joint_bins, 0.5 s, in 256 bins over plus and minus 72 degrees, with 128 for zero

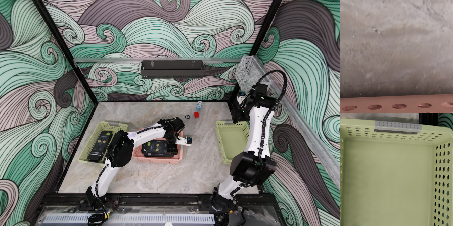R joints -21 95 108 -76 0 -25, 349 -443 282, 43 -16 -89, 2 -98 19, 83. L joints -49 134 112 -56 12 44, 296 -100 43, -2 -29 -96, -100 10 0, 81. Camera -133 -66 883, 65 1 -76, 0 -100 -1

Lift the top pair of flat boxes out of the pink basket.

128 128 128 128 128 128 227 128 128 127 129 128 128 219
